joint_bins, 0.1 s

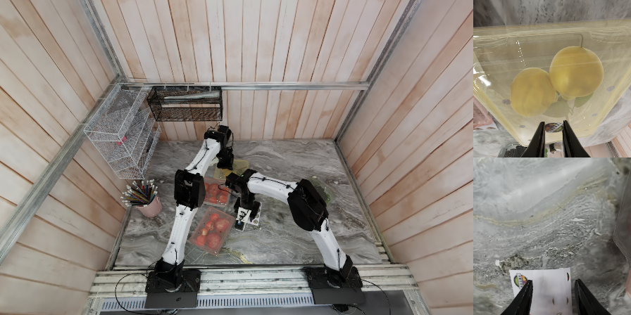R joints 49 131 103 -71 -12 -111, 238 18 31, -26 2 -97, 35 93 -8, 45. L joints -19 146 143 -77 15 -102, 484 86 90, 8 -30 -95, 98 -15 13, 18. Camera -123 67 901, 64 -1 -77, -2 -100 0

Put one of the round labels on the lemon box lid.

128 129 127 130 128 128 124 128 128 127 129 128 128 88
